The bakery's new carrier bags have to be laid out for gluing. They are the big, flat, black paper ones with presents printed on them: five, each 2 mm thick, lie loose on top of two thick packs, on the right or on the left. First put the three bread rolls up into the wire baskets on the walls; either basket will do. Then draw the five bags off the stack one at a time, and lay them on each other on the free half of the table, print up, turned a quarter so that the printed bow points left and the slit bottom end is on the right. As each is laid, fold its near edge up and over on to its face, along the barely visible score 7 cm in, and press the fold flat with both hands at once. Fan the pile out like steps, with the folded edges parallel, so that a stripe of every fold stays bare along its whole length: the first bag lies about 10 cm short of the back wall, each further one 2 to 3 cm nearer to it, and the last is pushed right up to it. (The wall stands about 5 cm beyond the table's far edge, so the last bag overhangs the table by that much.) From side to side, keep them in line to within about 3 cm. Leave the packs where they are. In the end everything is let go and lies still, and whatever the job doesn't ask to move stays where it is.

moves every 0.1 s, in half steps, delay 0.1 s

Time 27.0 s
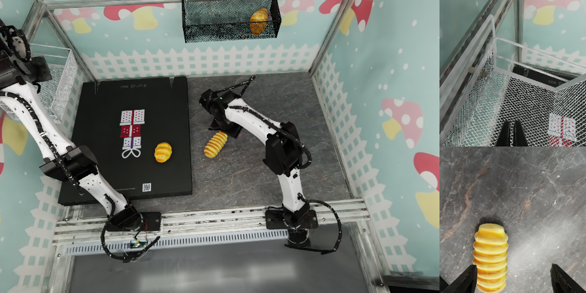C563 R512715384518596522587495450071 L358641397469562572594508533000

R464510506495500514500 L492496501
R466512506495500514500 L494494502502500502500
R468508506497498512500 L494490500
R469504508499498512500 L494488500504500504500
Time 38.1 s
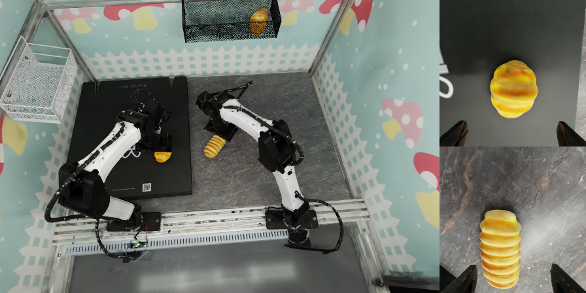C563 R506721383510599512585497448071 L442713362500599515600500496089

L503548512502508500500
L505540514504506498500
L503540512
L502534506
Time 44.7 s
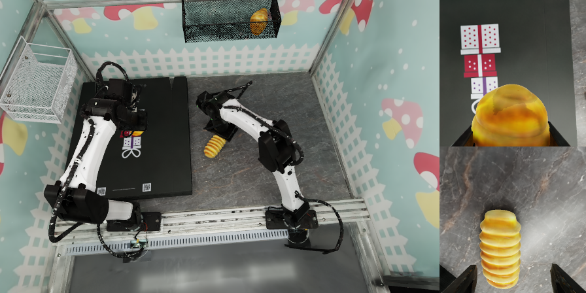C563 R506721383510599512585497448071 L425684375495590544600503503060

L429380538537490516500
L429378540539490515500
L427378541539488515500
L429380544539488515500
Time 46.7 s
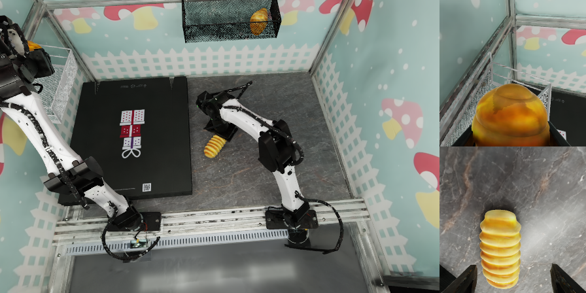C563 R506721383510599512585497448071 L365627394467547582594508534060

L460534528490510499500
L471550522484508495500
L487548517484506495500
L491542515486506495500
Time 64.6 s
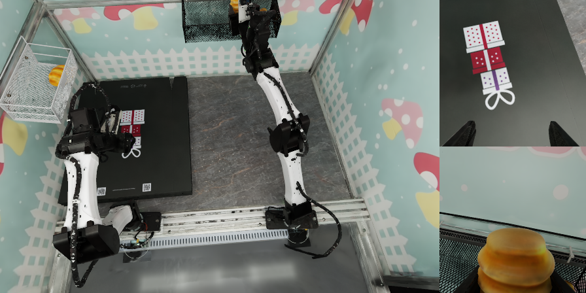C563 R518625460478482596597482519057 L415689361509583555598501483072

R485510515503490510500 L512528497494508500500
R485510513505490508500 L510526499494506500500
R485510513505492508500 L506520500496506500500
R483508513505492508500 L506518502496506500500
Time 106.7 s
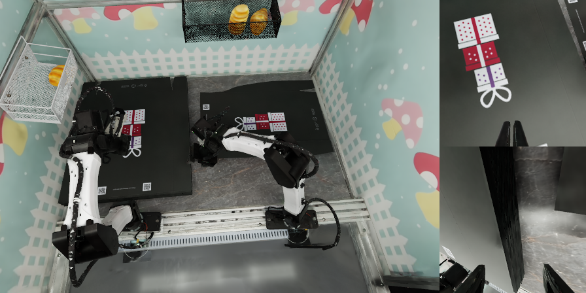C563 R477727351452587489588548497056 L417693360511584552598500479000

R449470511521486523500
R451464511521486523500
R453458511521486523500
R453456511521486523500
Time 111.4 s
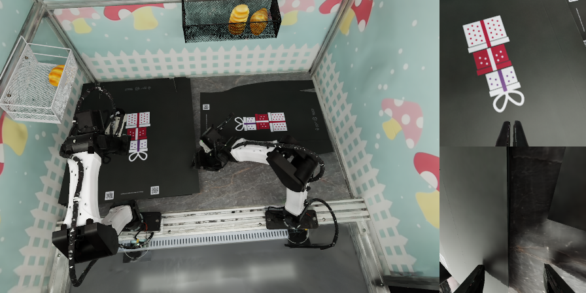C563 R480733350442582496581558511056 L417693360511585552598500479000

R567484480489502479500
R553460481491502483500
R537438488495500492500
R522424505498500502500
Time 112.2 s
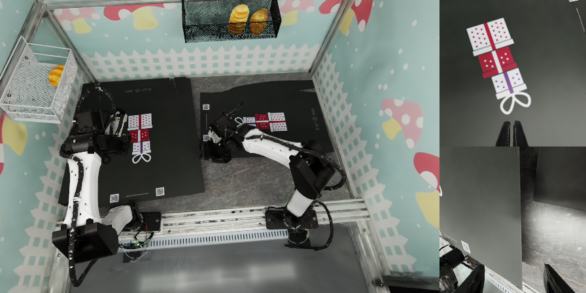C563 R489717354443582496582557508056 L417693360511585552598500479000

R491516574491492523500
R483520573490490527500
R477512577494490532500
R475506583496490534500
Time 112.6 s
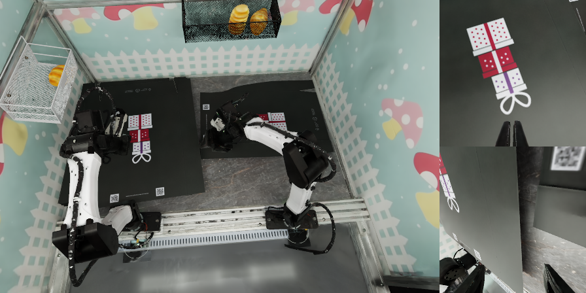C563 R489717367435576494576565505056 L417693360511585552598500479000

R477506583496490534500
R477506581496490534500
R479508581496492536500
R481508581494492536500
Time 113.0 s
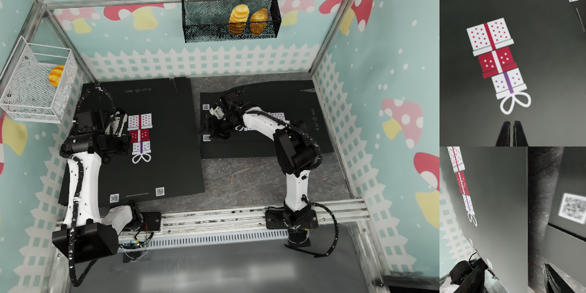C563 R486717381425566492565576505056 L417693360511585552598500479000

R481508579494492536500
R481510581496492536500
R483512577496492534500
R486514569494492532500
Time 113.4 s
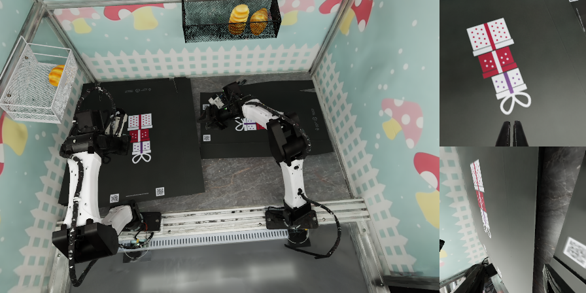C563 R483717396416553492553585504056 L417693360511585552598500479000

R489514551492492526500
R492526532493494522500
R493534518493494516500
R491542513491496513500
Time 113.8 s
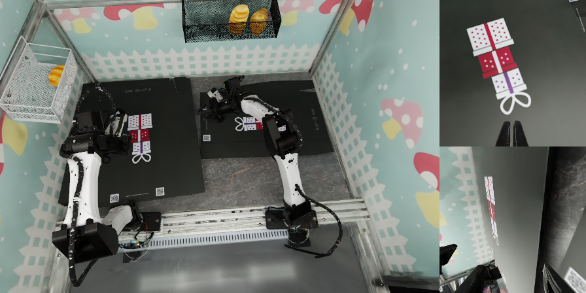C563 R481718405411544490544590505056 L417693360511585552598500479000

R495540512493496510500
R497538508494498508500
R498534504496498508500
R498534502496498506500
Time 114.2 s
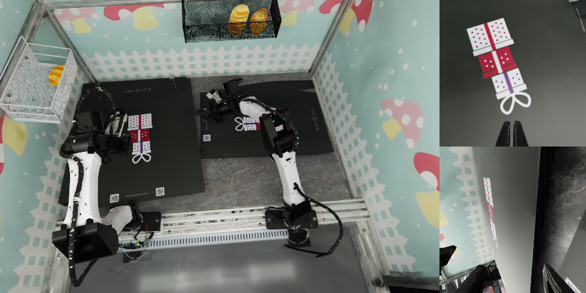C563 R480721406410542489541591505056 L417693360511585552598500479000

R498540498494496506500
R500550496492496503500
R500552494492496503500
R500544494492498503500
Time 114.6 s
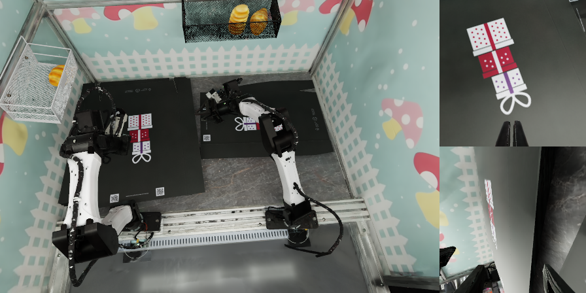C563 R479723407409541490540591505056 L417693360511585552598500479000

R500534494494498504500
R502532494492498503500
R505534490492496501500
R507536490490496501500
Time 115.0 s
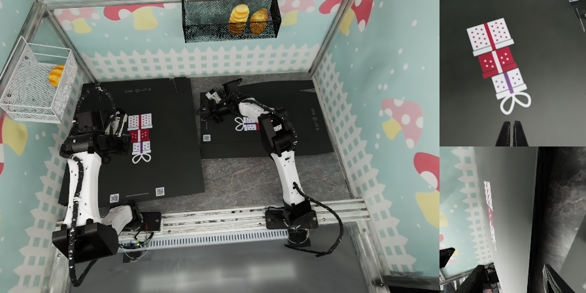C563 R479723408409540490540592506056 L417693360511585552598500479000

R505536490490496501500
R505532490492498501500
R503522492
R502508496
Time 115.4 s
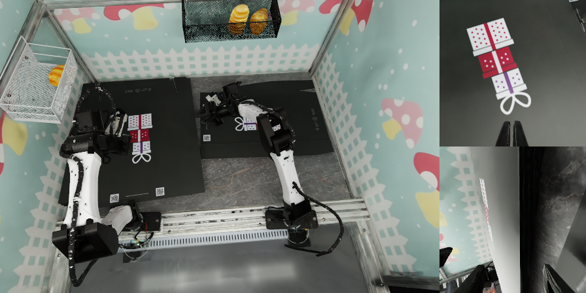C563 R479727406409540488540592503056 L417693360511585552598500479000

hold
hold
hold
hold
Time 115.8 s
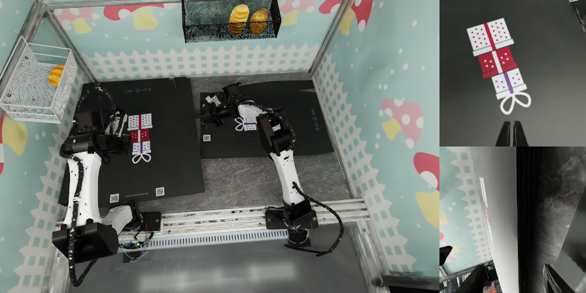C563 R479727406409539487538592503056 L417693360511585552598500479000

hold
R488502501498498498500
R474502502500494498500
R474500502
R470496498
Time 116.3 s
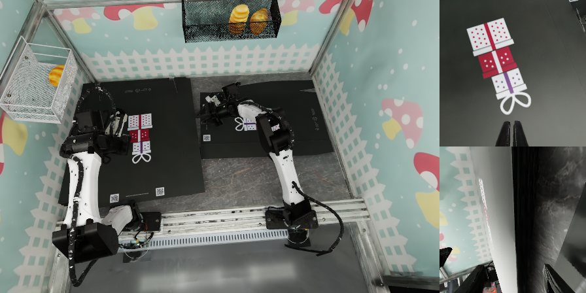C563 R478728407409539487539592503056 L417693360511585552598500479000

R469492490
R464490492
R472490498
R476490502
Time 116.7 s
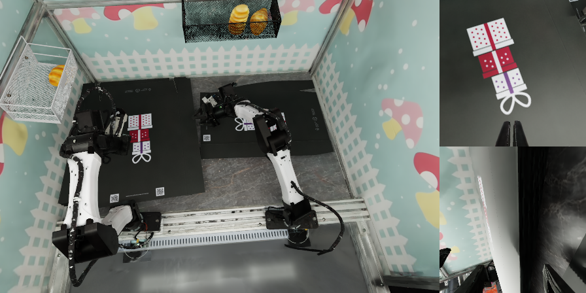C563 R475729406409539484539592502056 L417693360511585552598500479000

R478490507
R476490506
R472490506
R470492506
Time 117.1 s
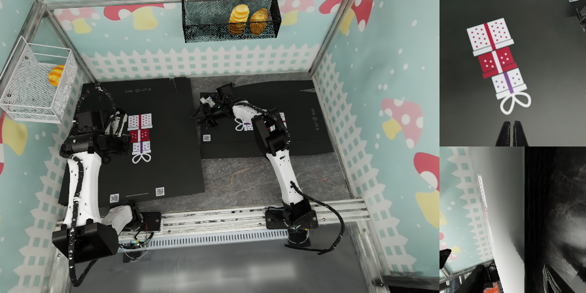C563 R473729405409538484538592502056 L417693360511585552598500479000

R477492509506502498500
R483492511506504498500
R489492511506504498500
R491494511506504498500
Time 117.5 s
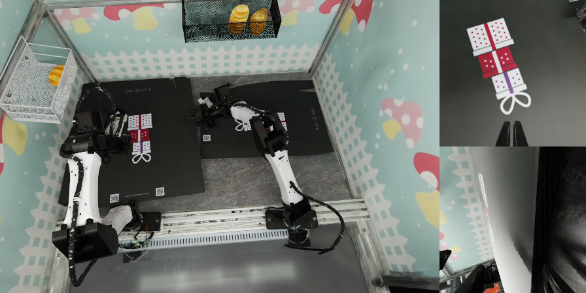C563 R470728404409538483538592501056 L417693360511585552598500479000

R491494511506504498500
R491494509506502498500
R492494507506502498500
R494496506
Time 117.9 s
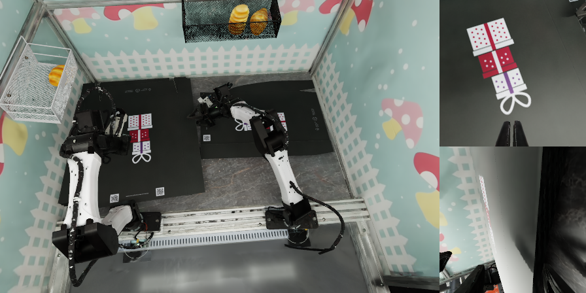C563 R470728405409538484538592502056 L417693360511585552598500479000

R496500502
hold
hold
hold
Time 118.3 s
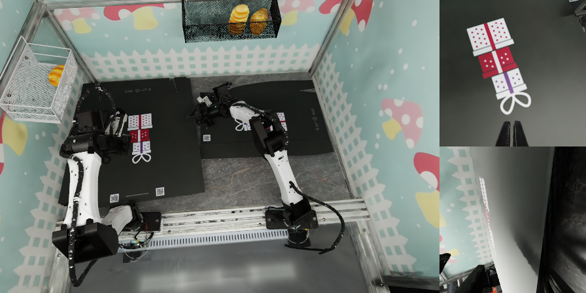C563 R469728406409539485539592503056 L417693360511585552598500479000

hold
hold
R502500500500500500460
R502498500500500500460
R502496500500500500462
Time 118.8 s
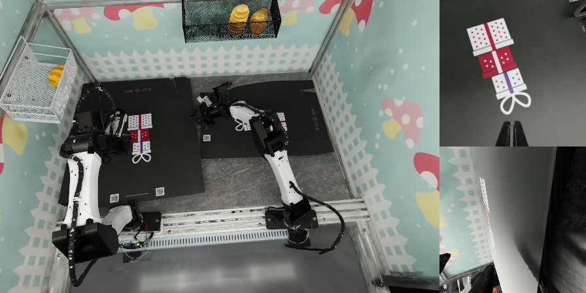C563 R469728406409539485539592503028 L417693360511585552598500479000

R504494500500500500482
R504492500500500500495
R512508499495504492500
R533504492497508486500
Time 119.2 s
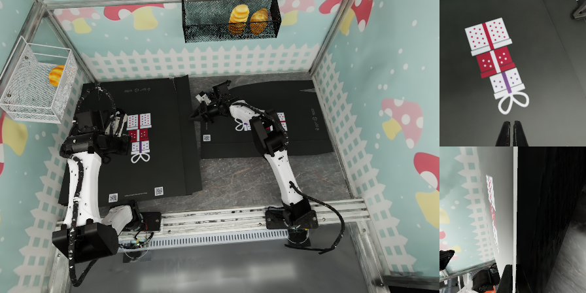C563 R468725406408536484536593506002 L417693360511585552598500479000

R555498485495514480500
R580492475496520472499
R600488472496526466499
R600486478496526466499
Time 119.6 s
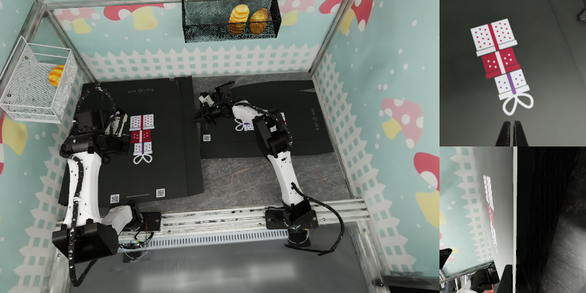C563 R473724403410541488541591505002 L417693360511585552598500479000

R602484478494528466499
R602482474494528466499
R594482468494526468499
R596478464494526470499
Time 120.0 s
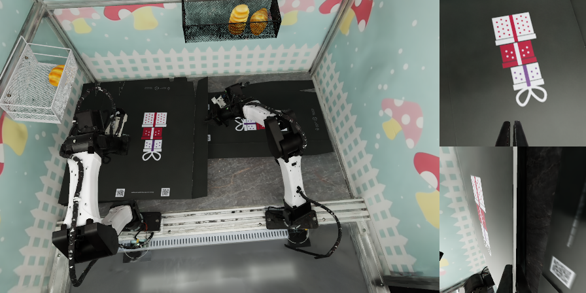C563 R487723400416554498554584500001 L417693360511585552598500479000

R597478458492526471499
R593478458492526473499
R593476456492528475499
R593478452490528475499
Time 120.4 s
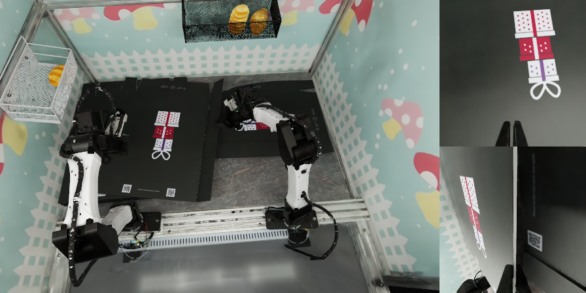C563 R500720395425566507566575492002 L417693360511585552598500479000

R587480451489528477499
R589480450489530477499
R592484446487532477499
R588486445487530479499
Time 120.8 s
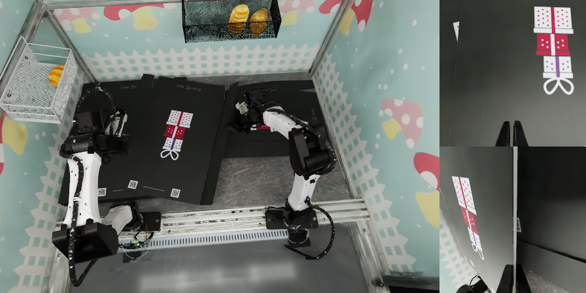C563 R510718390433573513571568485002 L417693360511585552598500479000

R590486444487532479499
R592490442485534477499
R586492441485532479499
R588492441483536477499 L522500501502504498500
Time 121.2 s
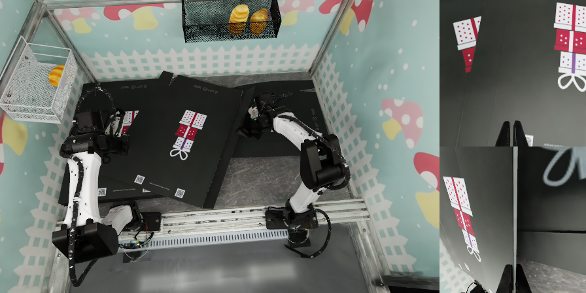C563 R522716383442580519575561473002 L417693360511585552598500479000

R592496438481538477499 L544502501502508498500
R584498441483536479499 L550502501504510498500
R580500445481536479499 L560502502506508498500
R574502447481536481499 L568500502506508498500
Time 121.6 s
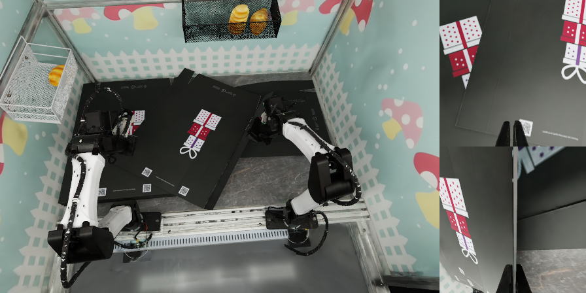C563 R533714377454586523576552460002 L424694360515585551596499473000

R574504447481538481499 L582502503508510497500
R559506454483530485499 L552498505506502496500
R555504455483530485499 L550498507506500496500
R555504457483532485499 L558496510508502497500
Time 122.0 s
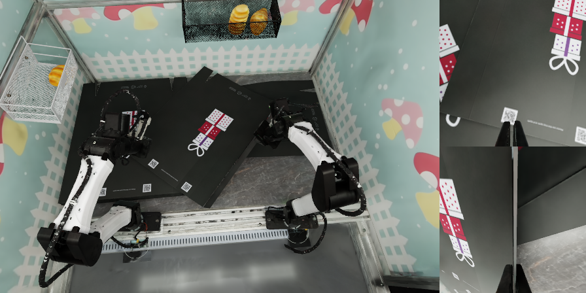C563 R541714372463590523573543448002 L436695360521584551594499465000

R561502454481536483499 L582500509508508497500
R553500461487530485499 L556502510506502498500
R551502461485530485499 L553502513506500498500
R551504461483532485499 L559500514508502497500
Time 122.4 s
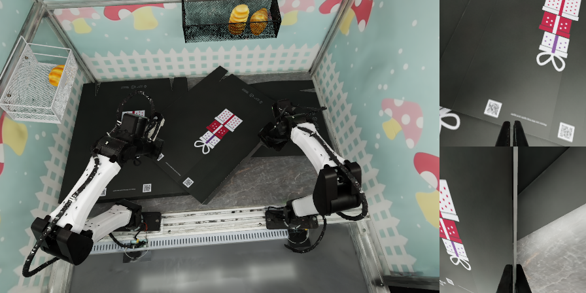C563 R547714369472594521569535436002 L448696360525582551591498459000

R557504459481536483499 L579502511508508497500
R546500467487530487499 L555502512506504496500
R546496471487530487499 L555500514508502497500
R546494475487532485499 L563498512508504497500
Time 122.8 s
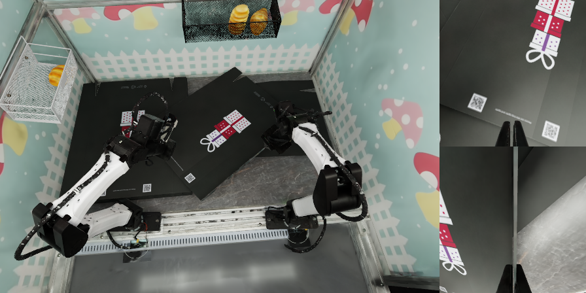C563 R551715366479596517563527427002 L458697360529581551588498453000

R552494475483536483499 L583498511510508495500
R543494481487530485499 L561496512508506495500
R543500483485532485499 L561488518510504495500
R545508483481532485499 L569484518512506493500
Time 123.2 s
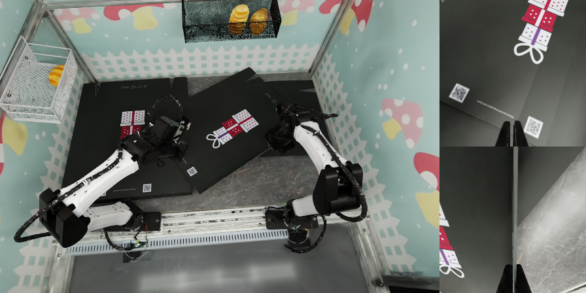C563 R555714365485598514555520419002 L469699359532581549585498447000

R549508485479536485499 L589486516512510493500
R541504487483530487499 L569476516512506493500
R539504488483530485499 L571468523515504489500
R539508492481532485499 L579466523515506489500
